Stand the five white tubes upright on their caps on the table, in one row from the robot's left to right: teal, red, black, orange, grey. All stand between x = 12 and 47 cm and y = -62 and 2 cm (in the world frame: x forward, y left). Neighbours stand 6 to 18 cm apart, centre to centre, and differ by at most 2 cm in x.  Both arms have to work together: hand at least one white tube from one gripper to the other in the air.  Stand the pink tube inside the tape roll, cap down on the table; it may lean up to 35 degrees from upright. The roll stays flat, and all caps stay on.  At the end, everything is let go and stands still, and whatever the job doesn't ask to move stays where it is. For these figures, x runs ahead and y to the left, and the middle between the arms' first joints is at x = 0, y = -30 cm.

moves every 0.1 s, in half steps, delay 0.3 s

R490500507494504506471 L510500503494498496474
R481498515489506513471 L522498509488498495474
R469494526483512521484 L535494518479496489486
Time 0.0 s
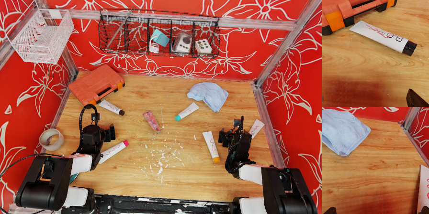C556 R594705356527541587596480480094 L434710362494550586600499508094

R462490532479516529500 L545484526475492487500
R455498530472522533500 L551488523467488486500
R453510526464526538500 L555498515459486484500
R447524523458528540500 L557512509451484482500
R445536517452528541500 L558524503443484483500
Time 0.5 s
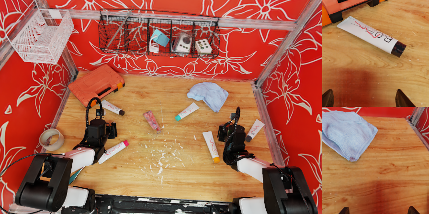C556 R588702362524549584597489479065 L441708365497558581600495507069

R441540513450530541500 L564524499441484483500
R437536513452530541500 L568520497439484483500
R429534514454530540500 L574518492439484483500
R426532510454528540500 L576518490439484481500
R450532495463522528500 L549520479453488488500
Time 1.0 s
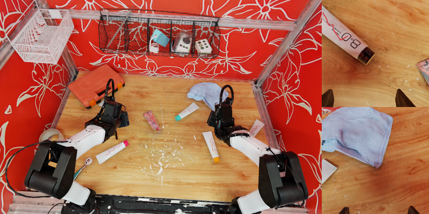C556 R576700373519569570594508467065 L455706372502577564598485515069

R450530493463522528500 L547518476451488488500
R444528497459524530500 L553514477449488489500
R429522516460526536500 L574506492447486485500
R425520514460526536500 L576506490447488485500
R447524491465520526500 L547510476455490490500
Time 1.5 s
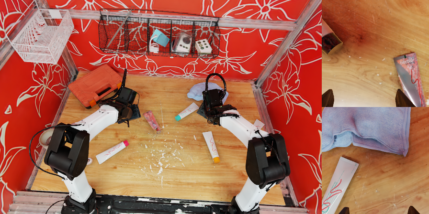C556 R564702379511584554586520452065 L469706375507591542595481526069

R457526482465520522500 L537512470458490492500
R461526480465518520500 L530510468460490494500
R460520492469518520500 L537506480462492494500
R471520487475512513500 L525510479470494498500
R475520481476510509500 L519510473472496499500
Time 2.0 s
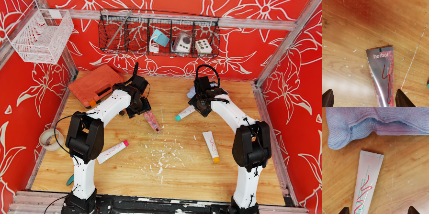C556 R552702386499592540574528439065 L481704378514597522591478536069

R479520481476510507500 L515510473474496499500
R475518489478508507500 L517506483476496499500
R477518489480508507500 L517508485478496499500
R481520485480506507500 L513510481478496499500
R483520485480506505500 L513510479478498501500
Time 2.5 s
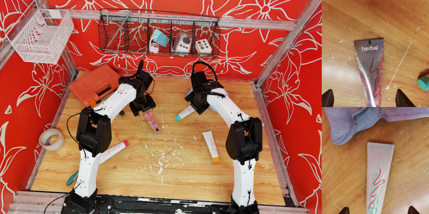C556 R547702388492594532567529432065 L487704378518598511589479541069

R483518489480506505500 L513508481478498501500
R485518489482506503500 L513508483480498501500
R489520483484504501500 L505512480482498501500
R495520478486504499500 L499512476484498503500
R497520480486502499500 L497512478486498503500
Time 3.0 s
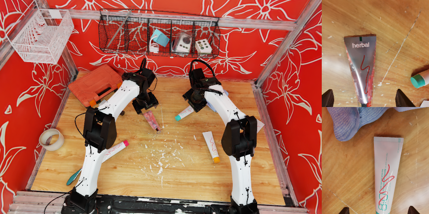C556 R543702390488595528563529428065 L491703380520598505588480543069

R497520482488502499500 L497512482490500503500
R497518484490500499500 L497512486490500503500
R499516486492500498500 L499510488492500502500
R499510490494500498500 L500510492494500502500
R500508494 L500504496
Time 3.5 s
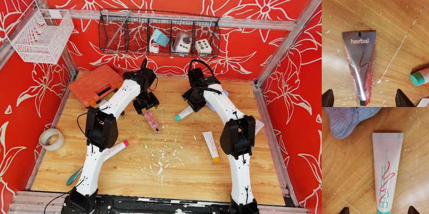C556 R543703389487596525561527426065 L491703378521598501587481545069

R500504498
L500496502
R500494504
R500494504
hold
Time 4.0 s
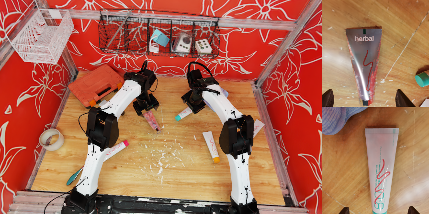C556 R542705388488597522561524425065 L491705377519598498588484545069

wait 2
R499508486490498501500 L501514478484504503500
R500518470478496501500 L500530454468508504500
R500528458470494502500 L513552473472510503500
R501536450464494502500 L522568495480510501500
R506532452468494500500 L523556511490508499500
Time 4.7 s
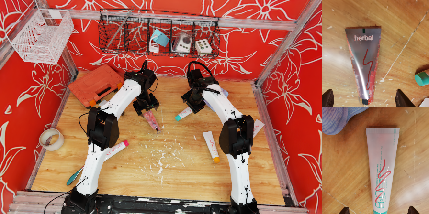C556 R542704388488597521561524425065 L491705377520598496588484545069

R500532492482494503500 L514544505494506498500
R494534530496496504500 L504532496494504500500
R489536555504496506500 L500528494496504500500
R492546540 L500534494496504500500
R501550518 L500540492494504502500
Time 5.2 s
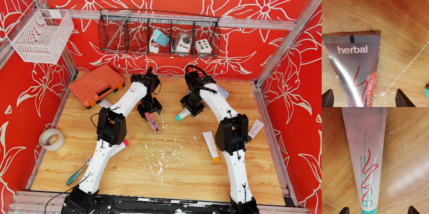C556 R541710384486599507563514424065 L495715377519597486589489544069

R508542502494498500500 L498538492494504502500
R508534502 L498538492
R510536499 L497536490
R512540495494498500500 L497534490
R512534495494498500500 L498526492
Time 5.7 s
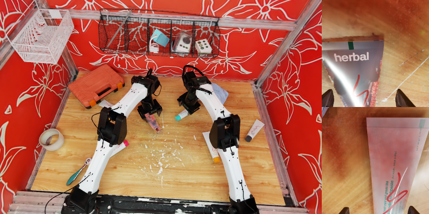C556 R538716391484598509563517425065 L495719377519597485589490544069

R512526497 L495528490496502500500
R512528495 L495530488494502502500
R514528491494500498500 L495532488494502502500
R514526491494500498500 L495532488494504502500
R513528489492500498500 L495532488494504502500
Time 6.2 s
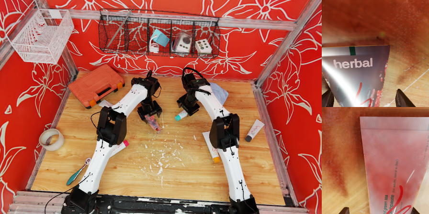C556 R538720390484598508564517425065 L495721376518597485589490544069

R513528489492500498500 L495532486492502502474
R513528489492500498500 L495532486492502502474
R514528491494500498500 L497530490494502502486
R514528491492500498500 L502528494
R513528489492500498500 L502526494
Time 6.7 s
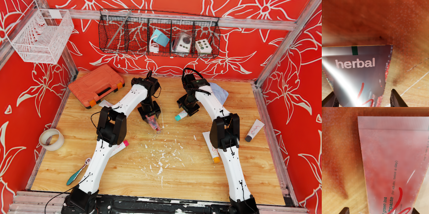C556 R538720390484598508564517425065 L494721376518597484589491544051

R513528489492500498500 L502528494
R514528491492500498475 L502528492496504500463
R514528491492500498475 L502528492496504500463
R513526489492500498460 L502526494496504500469
R512522491494498498467 L502524494496502500469
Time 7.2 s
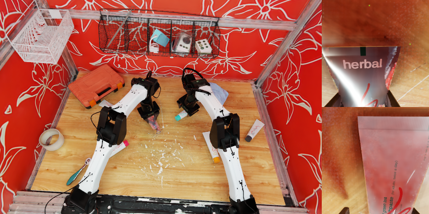C556 R538721390484598508564517425059 L494721376517597483589492544042

R508520494496498498471 L502512492496502500469
R506520494496498498472 L502500492
R508508494496498498472 L493474480
R508496492 L488448471
R508496494 L486448471
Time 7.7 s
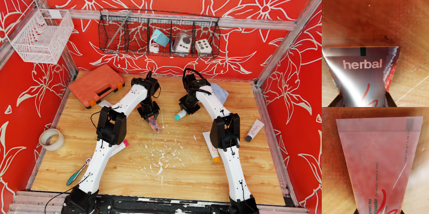C556 R539721390483598507563516424037 L494721375517597483589492544039

R511470479 L468428470510504499490
R516442467 L453408474526504499490
R510420461512496493490 L431392482544506500490
R504398462527492489490 L424384508564506499490
R489384483545490488490 L415400526568504499490
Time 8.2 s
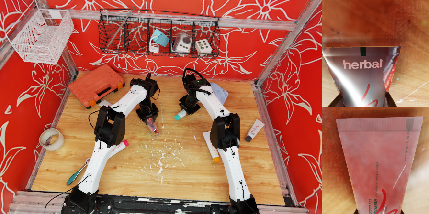C556 R539721389483598506564515425037 L491720370515597479590495543039

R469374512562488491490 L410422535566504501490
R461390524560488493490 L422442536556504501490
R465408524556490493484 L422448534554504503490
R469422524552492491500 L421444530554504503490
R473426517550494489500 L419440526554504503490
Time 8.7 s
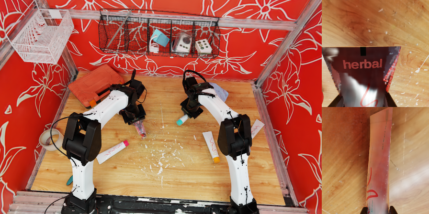C556 R539711379490599514568517429016 L476706363515599504591485538039

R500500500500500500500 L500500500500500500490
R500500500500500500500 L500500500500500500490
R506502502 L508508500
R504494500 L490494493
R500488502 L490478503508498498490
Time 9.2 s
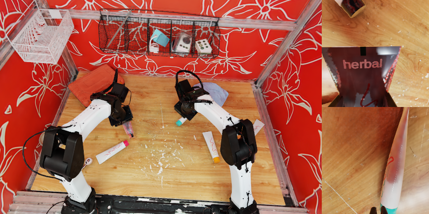C556 R533707378493596529573525437007 L464703363513597519592480535039

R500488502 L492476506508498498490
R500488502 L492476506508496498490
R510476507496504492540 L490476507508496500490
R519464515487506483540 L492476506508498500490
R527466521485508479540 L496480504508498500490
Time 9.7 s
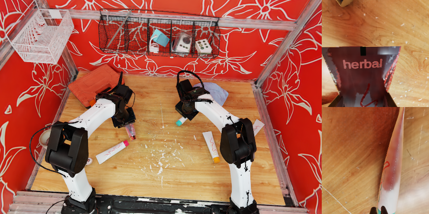C556 R534708379493596527573523435007 L466706362513598515592482534039

R534480508483510475520 L498490502
R545500488479510475511
R547504484479510477500 L498504502
R541504488483510481500 L500504502
R536502494487508485500 L500504504
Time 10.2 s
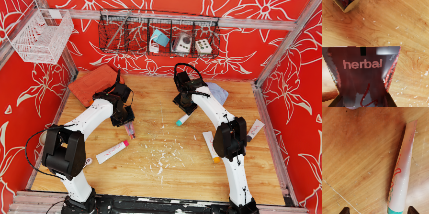C556 R534703384499597524573517434065 L465703362514597518592480534039

R532504498491508486500 L500502504
R530506498491508486500
R524504497493506488500
R520500495496504492500
R518496491498504494500
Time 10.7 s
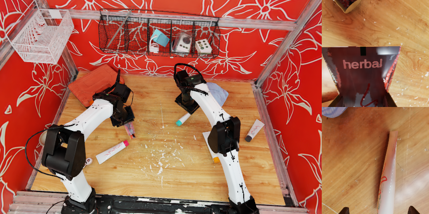C556 R539705384508598516572506431065 L465703362514597519592480535039

R516496495500504494500
R514492497500504494500
R512484501504504496500
R510486501
R508492500
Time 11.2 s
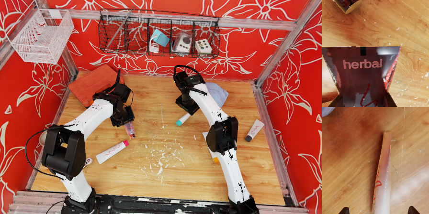C556 R540707384510599512571501430065 L465703363514597519592480535039

R504492500
R502492500
R500490498
R498492500
R498492500
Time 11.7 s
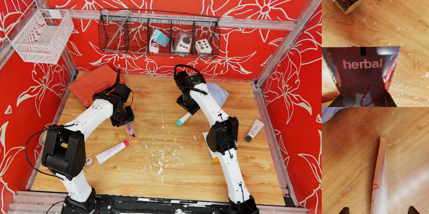C556 R542706384513598513570501429065 L465703363514597519592480535039

R498492500
R498492500
R498492500
R498492500
R498492500
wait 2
R498504500
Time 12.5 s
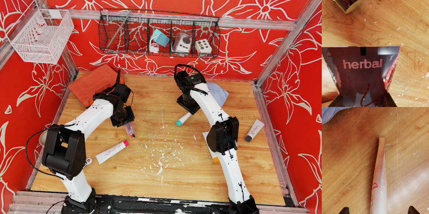C556 R542705384513598514570501429065 L465703362514597519592480535039

R498504500
R500504500
R498504500
R498504500
R498504500
R500504500
R493514490490498509500 L494496498
R485524481481496519500 L488494499504502500490
R483536489479496525500 L478486499508502500490
R486546499479496527500 L468480498510502501490
R495564512483498521500 L458474496514502501490
R499584518483500517500 L456468492516504503490
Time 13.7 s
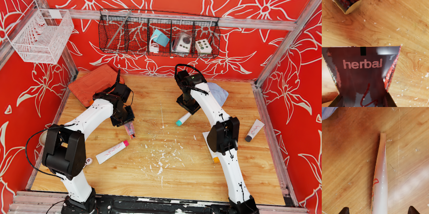C556 R540705383508599511570502429065 L465703363514597519592480535039

R502590508483500511500 L452466492520506503490
R502584500484498507500 L450468493520506505490
R502568496488498505500 L446470493522506505490
R498560496492496504500 L446468495522506505490
R496550498494498504500 L444468497524506505490
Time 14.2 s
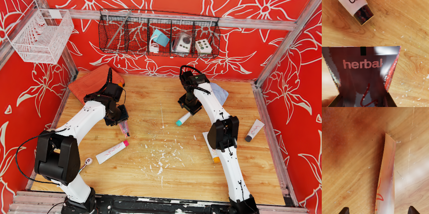C556 R541713385498600504568505427065 L457699363513596526592478534039

R498542500496498502500 L444468497524506507490
R496530504 L444470497526506507490
R498530500496498502500 L446470497526508507490
R500530496 L446468497526508507490
R500526496 L446466499528508507490
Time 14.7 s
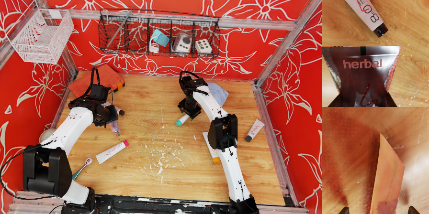C556 R542721384498600500568501427065 L447694362511592536592477531039

R500528494494498502500 L448468499528508507490
R502528492494498502500 L450468499528508507490
R502528492494498502500 L454470498530510506490
R502528492494498502500 L454468500530510506490
R502528492492498500475 L456468500532510506490
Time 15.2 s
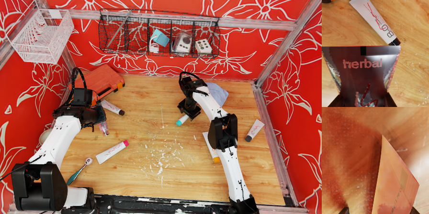C556 R542722384498600500568502427065 L434690361506587548593477529039

R502528492492498500475 L456466502532510508490
R502528492492498500460 L458466502534510508490
R502526492492498500467 L458466502534510508490
R502524494494498500480 L458464502535510510490
R502524494494498500488 L460464502537510510490
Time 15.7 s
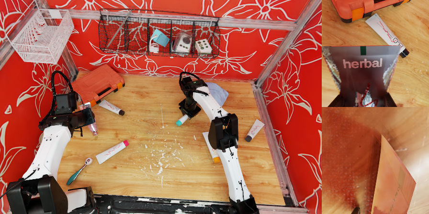C556 R542722384497600500568502427035 L423686359503581559594477526039

R502512494494500500488 L462464502537510512490
R502500492494500500488 L462464502537512512490
R507474480 L462462504539512512490
R510446467 L464462504539512514490
R510448469 L482466507533512512490
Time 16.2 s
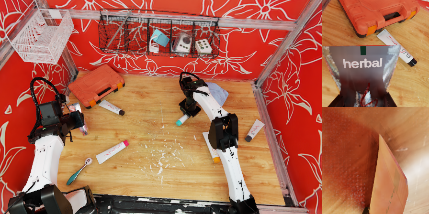C556 R542722384497600500569502428021 L412683358499571570595478524039

R504426470506494498490 L482464507533512514490
R497410480520488499490 L476462505535510514490
R486396495538480498490 L464462498539508516490
R477388517554476499490 L464460496539508518490
R460394532562470499490 L468458498541510520490
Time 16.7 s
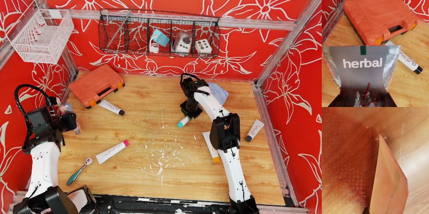C556 R543720378498600495570498428021 L405681357496561579596479520039

R450404541564470497490 L470456500541510520490
R448416547564470497490 L472456497541510522490
R449418551564472497490 L472456497541510522490
R445416551566472497490 L472456495541510524490
R441410555568474499490 L472458495541510524490
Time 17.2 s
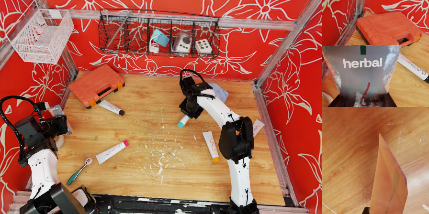C556 R539707376498599517580512441021 L395679354491549587596481520039

R435408553570474498490 L474462495537510524490
R433406552572474500490 L476466493535510524490
R430406550572476500490 L480466491533510526490
R428402548574476500490 L481468487533510526490
R424400548576478502490 L483470487529510525490
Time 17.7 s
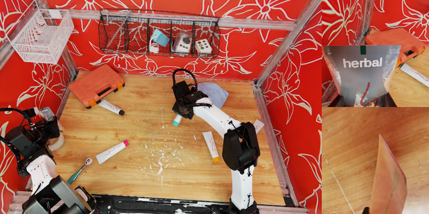C556 R530702380496590543590522462021 L386677352487533594597484519039

R422398544576478504490 L485472485527508525490
R422396538578480506490 L489476485523508523490
R420392536579480508490 L491482484521508523490
R419390530579480508490 L493490484517508519490
R419386528581480508490 L495496482513508519490
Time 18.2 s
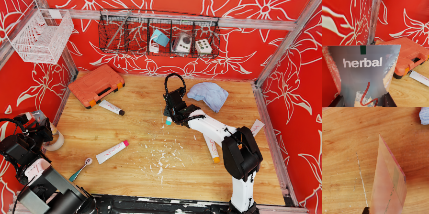C556 R518700382489574566596526487021 L379677350484520597598490518039

R419388522581480508490 L501498484511508517490
R421398518579482508490 L505502486509508516490
R419412514574480504490 L509504488505508516490
R420430510568480501490 L511504489503508514490
R424448508562480497490 L514498491505508514490
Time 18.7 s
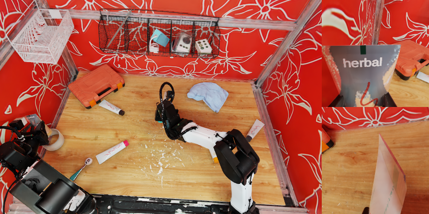C556 R505695383478549585597523512021 L375678347483514598598493518039

R432452505556482497490 L516498493505508512490
R448448505546488502490 L516496495505506510490
R456450502538490502490 L514494495505506510490
R458448504532490504490 L514494495505506510490
R458454504528490507490 L514494495505506510490
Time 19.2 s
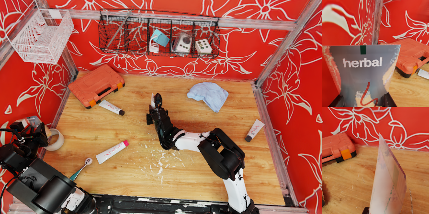C556 R492695383467526591595509531021 L374680346484514598598495517039

R458458504524490507490 L512496495502504508490
R462452502522492509490 L508494496502502506490
R464448502521492511490 L504494498
R464448504519494513490 L502492498
R464454504517494513490 L500492500
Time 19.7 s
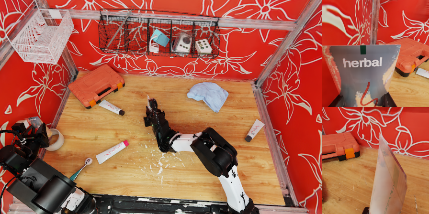C556 R489698384465520591593500536021 L376680346486512598599497515039

R464460504517494511490 L500494500
R466460502515494511490
R468456502515494511490
R472448501515496513490
R474448503515496515490
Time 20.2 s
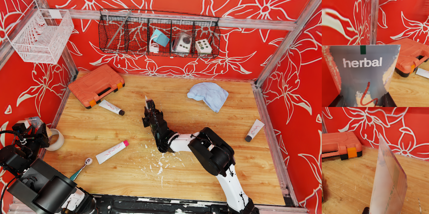C556 R487699384464519591593497538021 L376679346486511598599499514039

R474448501515496515490
R474450501515496515490
R478454501513496513490
R486468501509498510490
R496484500504498506490
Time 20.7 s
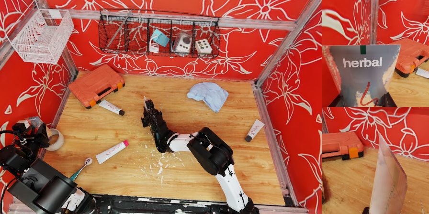C556 R485698384463517591592496538021 L376679346486511598599499514039

R500496502
hold
R504504502
R504504502
R504504502
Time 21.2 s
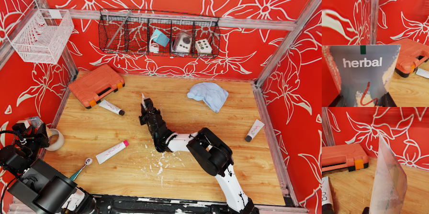C556 R482692384460510591592499540021 L376679346486511598599499514039

R504504500
R502504500
R502504500
R502504500
R502504500
R502504500
R502504498
R500504498
R500504498
R502504500
R502504500
hold
R502514498 L500514500
R502524500 L500528500
R502534500 L500550500
R502542498 L502570500
R502538498 L504576498
R502530498 L502568498504502506490
R500514500504502504490 L502554498507502510490
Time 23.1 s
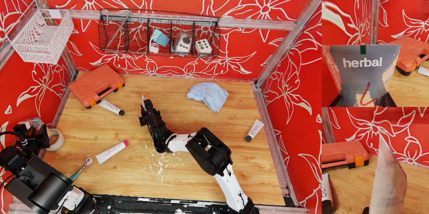C556 R482696384460512591591499540021 L375684346486512598599498515039

R500506500506502506490 L504542500507502512490
R500498502506502506540 L508522500507502514490
R502498502504502504540 L508510500507502512490
R502496502502500502533 L508506496504502508534
R502500500502500502508 L508504496504502504534
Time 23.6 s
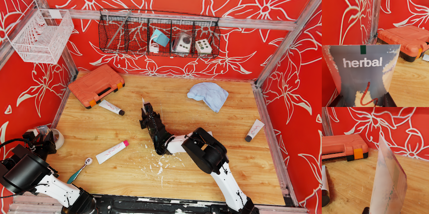C556 R483702384460513591591498540027 L375699346486514598599495515039

R506496492 L510504495502502502527
R509492482 L512510495
R518488463 L513512485
R523472445 L515510477498502494500
R539450440498504504500 L518504455498502494500
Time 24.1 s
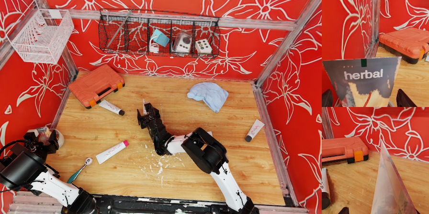C556 R483702383460511591591499540066 L374697346485509598599501515071

R551428445495508510500 L521496437
R568428464489514513500 L533496438494508496500
R583446476481518511500 L545504450492514496500
R573474484478516505500 L550516467490516493500
R584494490472516501496 L555530475487518489500
